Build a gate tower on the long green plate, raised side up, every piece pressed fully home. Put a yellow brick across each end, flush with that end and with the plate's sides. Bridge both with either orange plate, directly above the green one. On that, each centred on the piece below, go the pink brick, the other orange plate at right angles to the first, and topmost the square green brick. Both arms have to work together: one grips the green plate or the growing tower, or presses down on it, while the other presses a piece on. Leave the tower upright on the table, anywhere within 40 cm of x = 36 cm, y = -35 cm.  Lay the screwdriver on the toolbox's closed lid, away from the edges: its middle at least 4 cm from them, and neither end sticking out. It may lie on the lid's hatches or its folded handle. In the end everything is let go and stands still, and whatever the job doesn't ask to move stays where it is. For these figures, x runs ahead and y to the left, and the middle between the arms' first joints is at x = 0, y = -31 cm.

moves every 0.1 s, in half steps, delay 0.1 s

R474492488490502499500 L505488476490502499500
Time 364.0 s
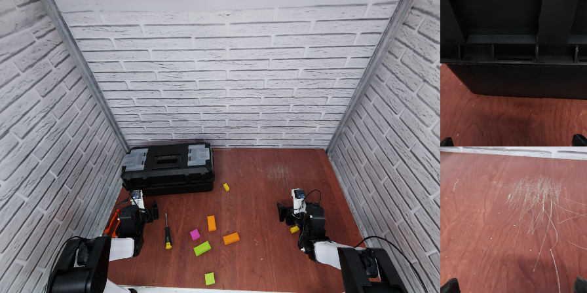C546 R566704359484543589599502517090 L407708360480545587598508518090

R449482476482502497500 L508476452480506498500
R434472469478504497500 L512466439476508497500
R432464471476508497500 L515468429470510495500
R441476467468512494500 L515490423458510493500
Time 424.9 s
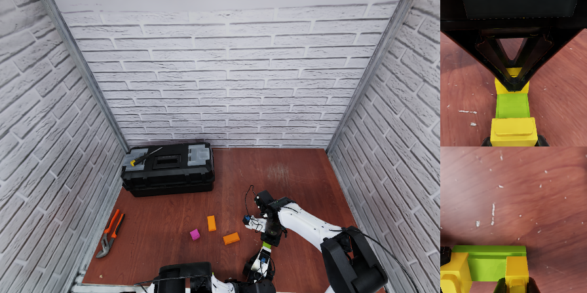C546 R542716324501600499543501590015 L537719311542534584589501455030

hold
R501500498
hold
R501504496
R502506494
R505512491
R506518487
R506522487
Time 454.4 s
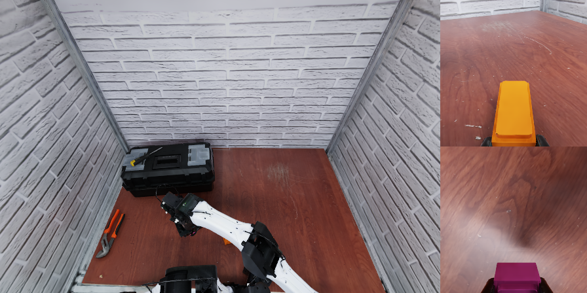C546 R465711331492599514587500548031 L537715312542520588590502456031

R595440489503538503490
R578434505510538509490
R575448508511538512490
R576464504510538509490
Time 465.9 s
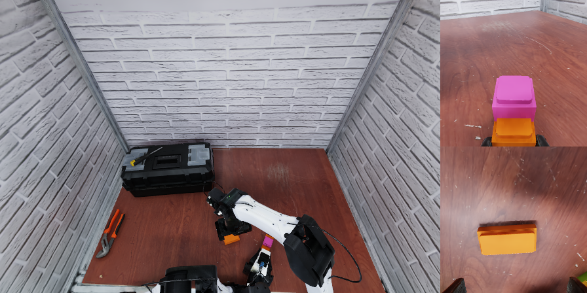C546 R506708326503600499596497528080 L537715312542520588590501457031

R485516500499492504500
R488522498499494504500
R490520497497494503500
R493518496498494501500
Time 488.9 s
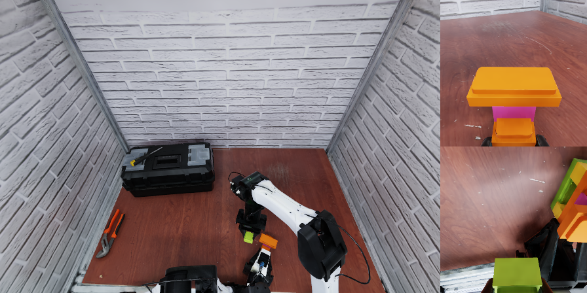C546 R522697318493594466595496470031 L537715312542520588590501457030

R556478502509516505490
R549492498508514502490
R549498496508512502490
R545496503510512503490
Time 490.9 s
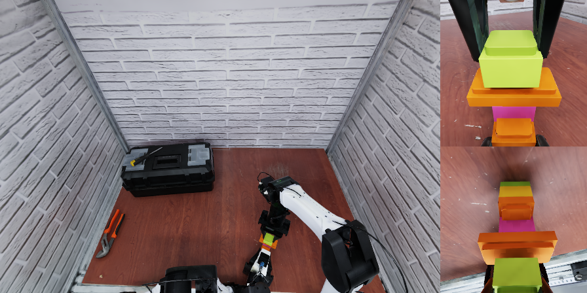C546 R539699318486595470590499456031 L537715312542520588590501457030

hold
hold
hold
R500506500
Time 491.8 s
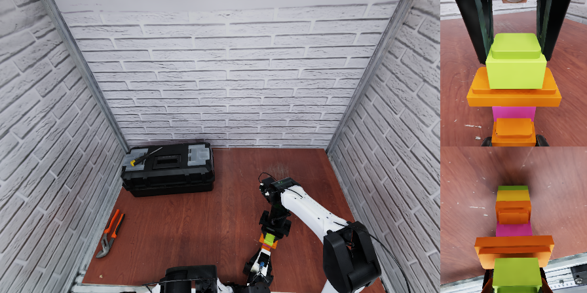C546 R539700318487595472589499455031 L537715312542520588590501457030

R499508502
R499506502
R499504502
hold
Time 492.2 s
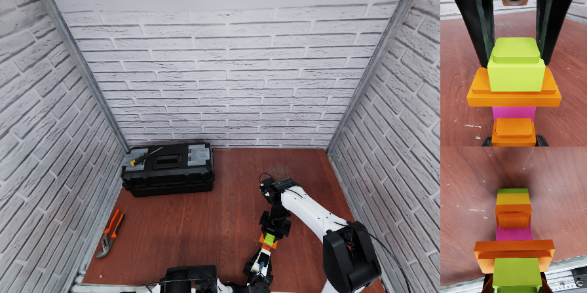C546 R539701318486595472589500455031 L537715312542520588590501457030

hold
hold
hold
hold
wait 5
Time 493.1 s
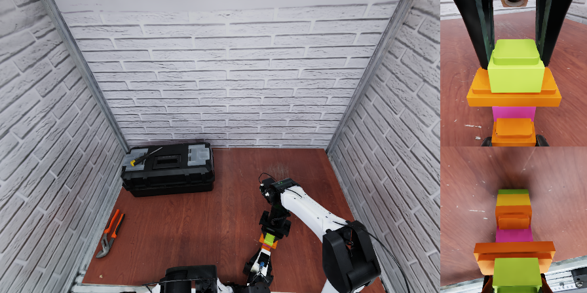C546 R539701318486595471589499455031 L537715312542520588590501457030

hold
R496500499
R494500498
R494500498
R494498498
R496498499
R496498499
R496498499
R496498499
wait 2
R496500501
R496500501
R496500501
R496500501
R496500501
R496500501
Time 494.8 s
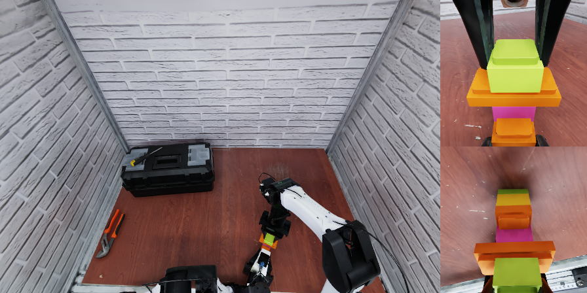C546 R539701318486595471589499455031 L537715312542520588590501457030

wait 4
R500502500
hold
R502504501
R502508501
R502514501
R502518499
R501524498
R501528498
R502526499
R502522499
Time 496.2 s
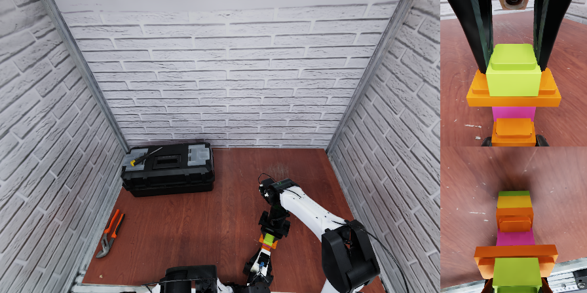C546 R539702318487595472589499455031 L537715312542520588590501457030

R502520499
R502518499
R502508499
R502498499
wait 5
R500498500
R500498500500500500520
R500498500500500500520
R500498500500500500518
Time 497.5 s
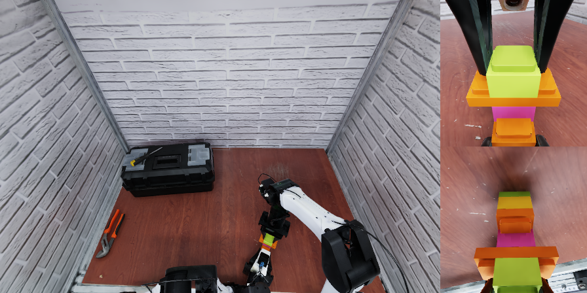C546 R539703318487595472589499455049 L537715312542520588590501457030

hold
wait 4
R499482504 L500500500500500500520
R496464507 L500500500500500500520
R496444505 L500500500500500500519
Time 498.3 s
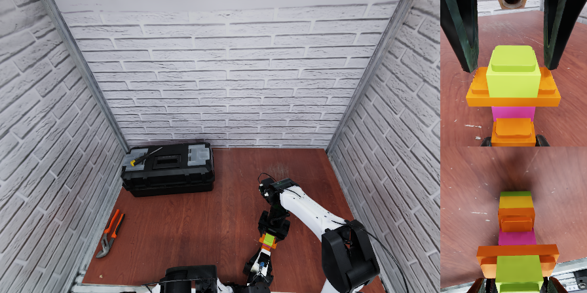C546 R539701319486595472589500455049 L536716312542521588590503456040

R501438498 L504488501500498492500
R512438502494500498500 L500480487499498489500
R519442508493500496500 L494478477499498489500
R523452515492500498500 L490476470501498490500
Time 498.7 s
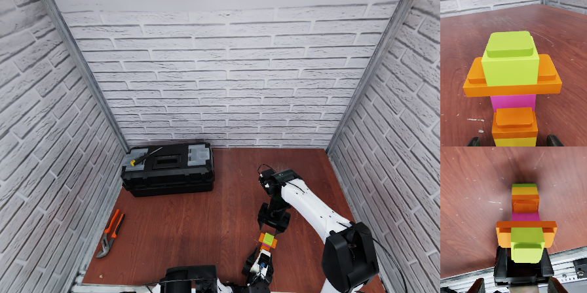C546 R537690323485596475589502455049 L536717312542522588590505456050

R523472507493500496500 L490476472500500492500
R522488496493500496500 L490468470500500492500
R516498490493498496500 L491464474500498492500
R511500493 L491458474500498492500
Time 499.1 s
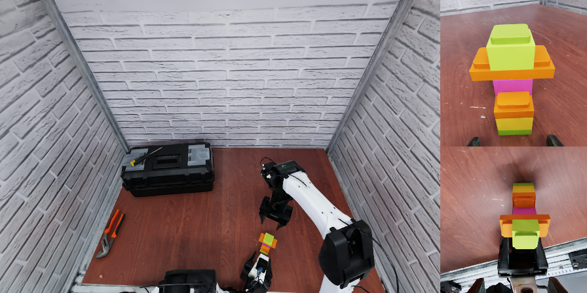C546 R539686324486595473589500455049 L534717307543522588589505455050

R509500497 L494456479500496492500
R509500499 L495452484501496490500
R508500500 L496450486500494485500
R506500502 L495446488501494484500
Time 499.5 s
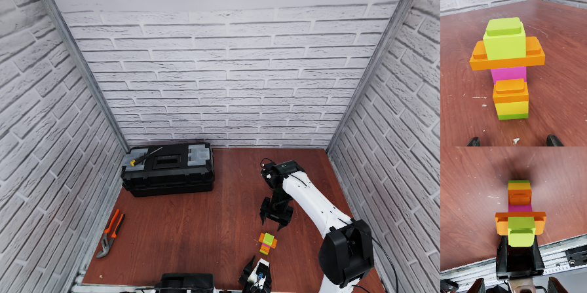C546 R540686324487595472589499455049 L532717304543524587588509454050

L495442488501494482500
L499442491500494479500
L501444496501494477500
L504446499501492477500
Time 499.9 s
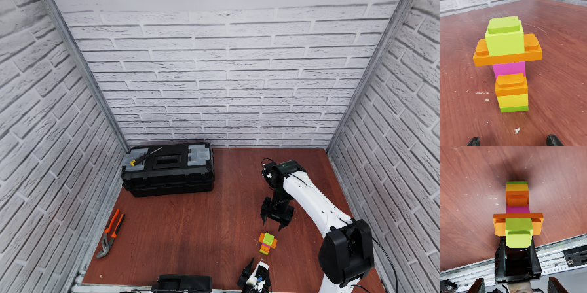C546 R540686324487595471590499456049 L531716302543525587588511454050

L504450501500492479500
L506450502501494477500
L506448500501494477500
L506452500500494479500
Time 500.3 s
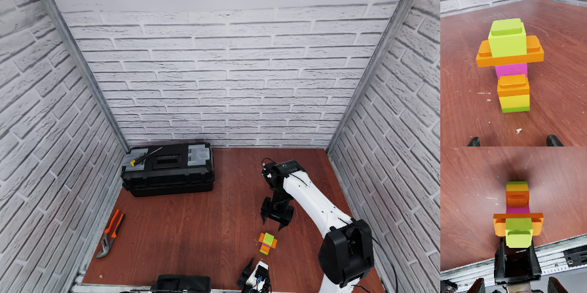C546 R540686324487595472590499456049 L531715302542524587589510455050

L506464500501496484500
L504482501499498489500
L504494501
hold
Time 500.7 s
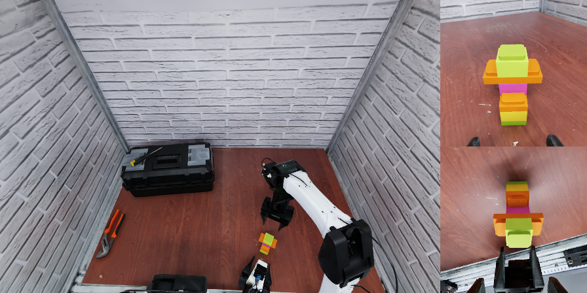C546 R540686324487595471590499456049 L531710302542521588590503457050

hold
hold
hold
hold
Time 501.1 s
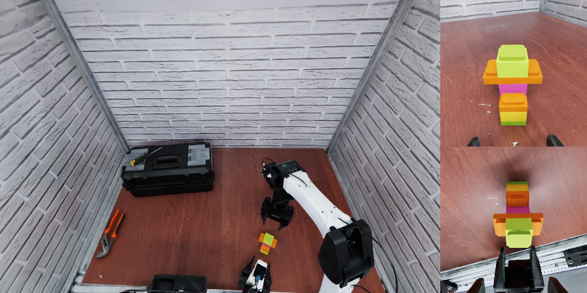C546 R540686324487595472590499456049 L532710302542520588590502457050

hold
hold
hold
hold
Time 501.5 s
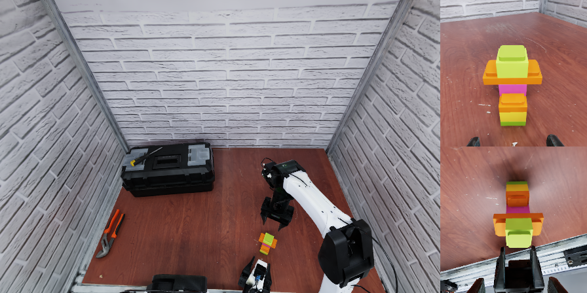C546 R540686324487595472590499456049 L532710302542520588590502457050

hold
hold
hold
hold
